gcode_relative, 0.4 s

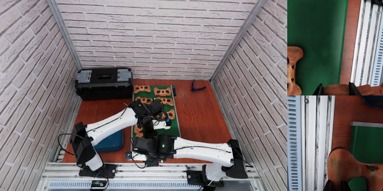R 56 42 161, 6 22 -97, 98 15 9, 13. L 164 10 189, -11 -35 -93, -97 -19 18, 30. Camera -110 72 900, 60 1 -80, 6 -100 4

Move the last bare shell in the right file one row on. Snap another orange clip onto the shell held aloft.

T1 G91 G1 X0.0 Y0.0 Z0.0 A0.0 B0.0 C0.0 S0.0
T2 G91 G1 X-0.8 Y-0.4 Z-0.1 A0.0 B0.0 C0.0 S0.0
